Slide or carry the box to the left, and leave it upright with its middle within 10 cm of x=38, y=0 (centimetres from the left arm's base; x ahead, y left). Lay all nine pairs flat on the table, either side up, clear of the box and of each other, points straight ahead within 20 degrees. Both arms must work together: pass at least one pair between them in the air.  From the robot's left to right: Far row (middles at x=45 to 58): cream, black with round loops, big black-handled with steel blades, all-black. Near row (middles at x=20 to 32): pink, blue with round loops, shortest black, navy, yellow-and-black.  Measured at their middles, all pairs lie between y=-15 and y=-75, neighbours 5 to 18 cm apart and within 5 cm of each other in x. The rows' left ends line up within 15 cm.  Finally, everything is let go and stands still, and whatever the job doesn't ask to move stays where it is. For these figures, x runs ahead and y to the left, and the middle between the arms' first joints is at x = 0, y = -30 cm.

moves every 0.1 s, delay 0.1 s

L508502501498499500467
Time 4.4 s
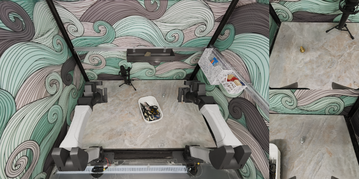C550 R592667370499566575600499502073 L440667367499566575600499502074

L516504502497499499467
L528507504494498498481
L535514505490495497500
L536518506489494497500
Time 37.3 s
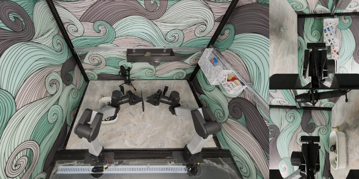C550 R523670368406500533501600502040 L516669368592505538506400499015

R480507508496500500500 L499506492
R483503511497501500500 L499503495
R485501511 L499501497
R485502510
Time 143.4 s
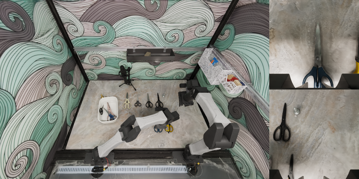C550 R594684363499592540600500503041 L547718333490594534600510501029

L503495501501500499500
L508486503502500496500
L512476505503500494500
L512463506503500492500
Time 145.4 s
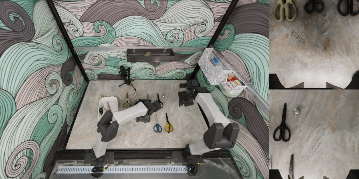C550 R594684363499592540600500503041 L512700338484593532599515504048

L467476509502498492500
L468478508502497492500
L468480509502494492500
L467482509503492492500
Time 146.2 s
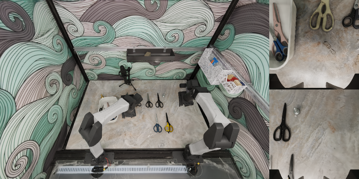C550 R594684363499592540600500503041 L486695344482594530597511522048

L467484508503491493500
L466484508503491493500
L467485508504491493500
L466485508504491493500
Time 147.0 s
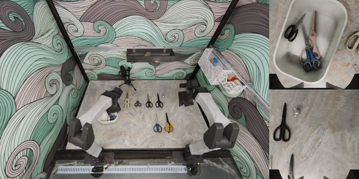C550 R594684363499592540600500503041 L459693350477594525587509548048

L482487506505496495500
L486487504505498495500
L489487504505498495500
L493487504505499495500
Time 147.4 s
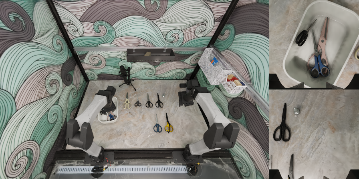C550 R594684363499592540600500503041 L451693352476594523583508554048

L495486504505499496500
L496486504506500496500
L495486505506499496500
L495486505506499496500
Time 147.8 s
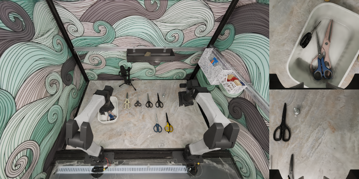C550 R594684363499592540600500503041 L448693352476595522582508557048

L495486506506499496500
L498486505506500496500
L501486505506501496500
L503486505507502496500
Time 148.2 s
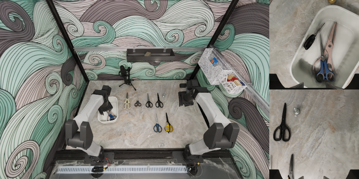C550 R594684363499592540600500503041 L446693352475595521580508559048

L504485505507502496500
L503486505506502496500
L503486504506501496500
L503487504506501497500
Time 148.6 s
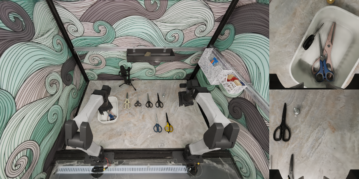C550 R594684363499592540600500503041 L446692352477595522581506558048

L502490504504501498500
L502494503
L501497503
L500497503
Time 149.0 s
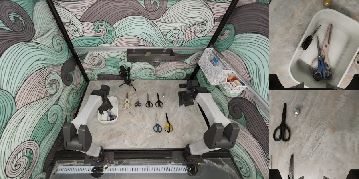C550 R594684363499592540600500503041 L447690353479594526582502558048

L500498502
hold
hold
hold
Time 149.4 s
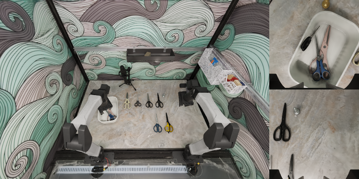C550 R594684363499592540600500503041 L447689353479594527582501558048

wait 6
L500513500498498500491
L499524500496497499491
L499537504496494499500
L499549502495492498500
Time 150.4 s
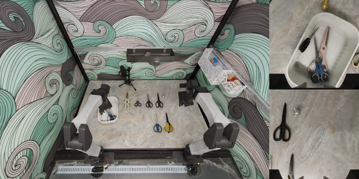C550 R594684363499592540600500503041 L447691356479594528581500558038

L500545499494492498500
L500542498494492498500
L500537501496493498500
L500534500496494498500
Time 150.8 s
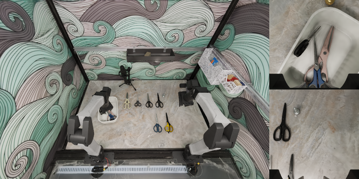C550 R594684363499592540600500503041 L447702359479595525577500563039

L499532495495495499500
L500528494495497499500
L500525493495497500500
L499523492494498500500
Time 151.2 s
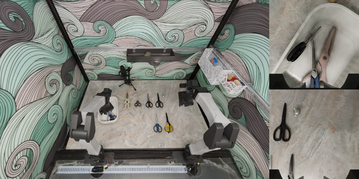C550 R594684363499592540600500503041 L447709361479595523575500566039

L499521491494498500500
L499520491495498500500
L499517492495498500500
L499516491495498500500
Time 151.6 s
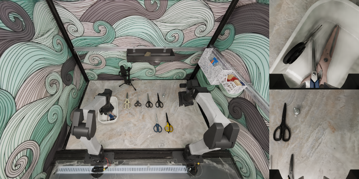C550 R594684363499592540600500503041 L447712361479596520575502566039

L499514491495498500500
L499511492496498500500
L499509493497498500500
L499509493497499500500
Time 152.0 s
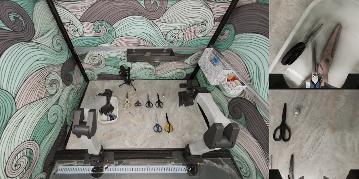C550 R594684363499592540600500503041 L446714361479596518575504566039

L499509496498499500500
L500508499500499499500
L500507499
L500505498
L500505496
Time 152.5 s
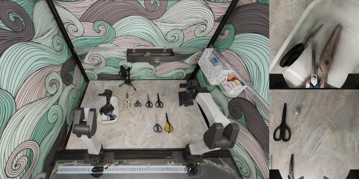C550 R594684363499592540600500503041 L446715361479596519574503567039

L500504496
L501504496
L500504496
L500503497
hold
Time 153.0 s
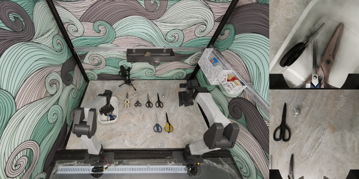C550 R594684363499592540600500503041 L446716361479596518574503567039

hold
hold
hold
L500500500500500501462
L500500500500500501462
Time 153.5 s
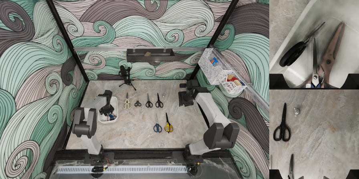C550 R594684363499592540600500503041 L446716360479596518574503567031

L500500500500500500478
L501500500500500500484
L501500500500500500484
L500500500500500500484
L500493502503500500490
L501487505505500500490
L501472508509500499490
L502458512513500499490
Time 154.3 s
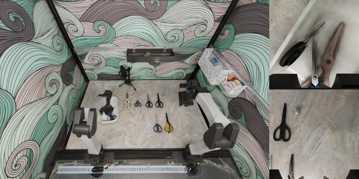C550 R594684363499592540600500503041 L446716360480596518574503567018

L502442516517500499490
L502433520518500498490
L510433522516504498490
L519437520512507499490
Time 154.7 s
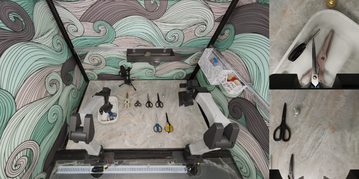C550 R594684363499592540600500503041 L447703363480594528574495567018

L530453512505512500490
L540466506499517500490
L543477504497519500490
L539485505496519500490
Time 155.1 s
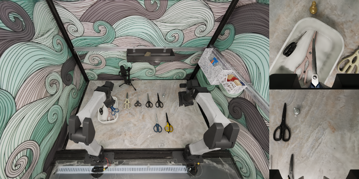C550 R594684363499592540600500503041 L455690365484593532580494559018

L534487505497517500490
L522488506499512500490
L519488504499511500490
L517489501498510500490
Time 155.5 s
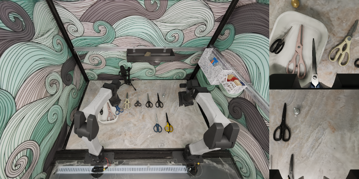C550 R594684363499592540600500503041 L465688365488595529588497548018

L519489501498511500490
L518489502499510500490
L516490502500509500490
L514490502500508499490
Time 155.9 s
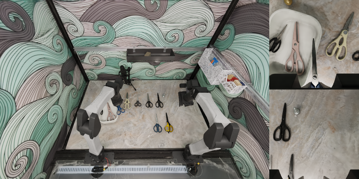C550 R594684363499592540600500503041 L469687364489596526591499541018

L512491502500507499490
L510494501498507500490
L509497498495507501490
L508498499496506501490
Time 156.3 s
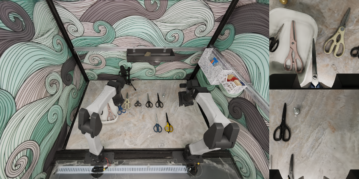C550 R594684363499592540600500503041 L471687363490597523593501537018

L507496502499505500490
L506493503501504499490
L505492503502504499490
L505492503502504499490
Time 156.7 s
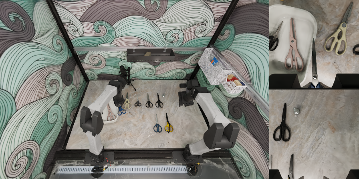C550 R594684363499592540600500503041 L471688363489597520593503535018

L505492503502504499490
L505494502501503499490
L503497501
hold
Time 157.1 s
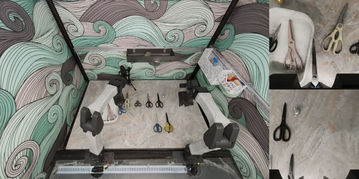C550 R594684363499592540600500503041 L472686364490597521594502533018

hold
hold
hold
hold
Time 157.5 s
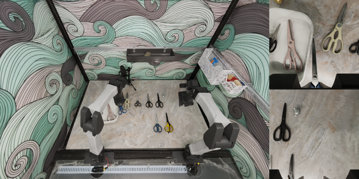C550 R594684363499592540600500503041 L473686364491597521595502532018

hold
L504504491499502501490
L507509483497504502490
L513517473497507503490
L515522466497508504490
L515521463498509504490
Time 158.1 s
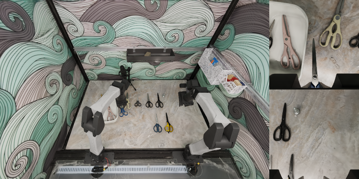C550 R594684363499592540600500503041 L477691359490598518597505526018

L508508475501505502490
L510507481504504501490
L515512483507505500490
L519518477507507501490
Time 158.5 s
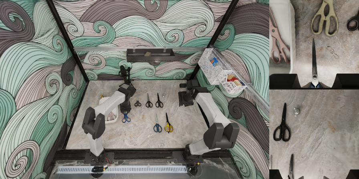C550 R594684363499592540600500503041 L484697351491598517599507515018

L511513480504505502490
L510512483505504502490
L514515486507504501490
L517520483507506502490
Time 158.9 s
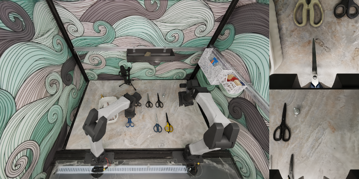C550 R594684363499592540600500503041 L492703345493598521600506505018

L518525481506505501490
L516529484506503501490
L507527488504500502490
L506527496504498501490
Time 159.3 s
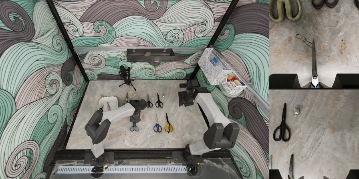C550 R594684363499592540600500503041 L502710340498596527600503495018

L507528504506497499490
L503524505505496500490
L497519501503497501490
L493513500502497502490
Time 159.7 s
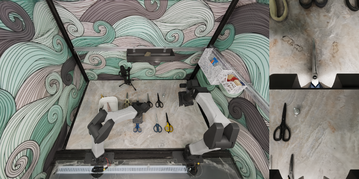C550 R594684363499592540600500503041 L507716342502595533600499495018

L491510499501497503490
L490509498500497503490
L490509498500497503490
L490508497501497503518
L490508497501497503518
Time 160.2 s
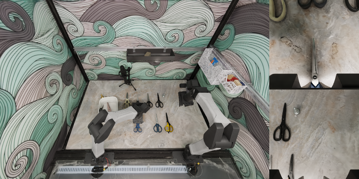C550 R594684363499592540600500503041 L507717342503594533600499495018

L492506498501497503517
L496502500
hold
hold
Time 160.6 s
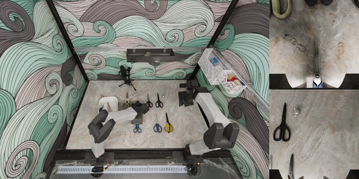C550 R594684363499592540600500503041 L505719341499594534600501498035

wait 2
L502496501500501499500
L503493503501501498500
L508482506502501496500
L512471510504501494500
L510455513505501493500
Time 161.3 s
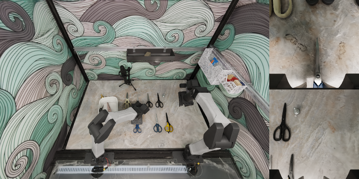C550 R594684363499592540600500503041 L505719341499594534600502498035

L508442516506501492500
L494442515505501493514
L481449514504501495514
L469459511501501498506
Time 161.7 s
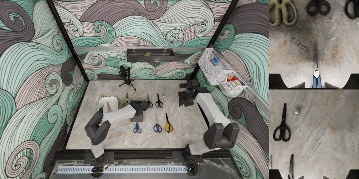C550 R594684363499592540600500503041 L504708343500593536600501499047

L478470509501502497500
L479472509502503496500
L473472508501503496500
L464471508500502497500
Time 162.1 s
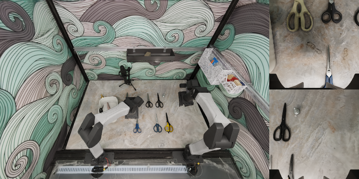C550 R594684363499592540600500503041 L494701345499593536600501500048

L470477505
L469482503500500498500
L466486501499498499500
L458486502498496499500
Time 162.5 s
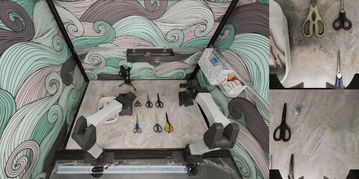C550 R594684363499592540600500503041 L484696348498593537600501503048

L468487502499497498500
L468488502500496498500
L466490501499494498500
L458490502499491498500
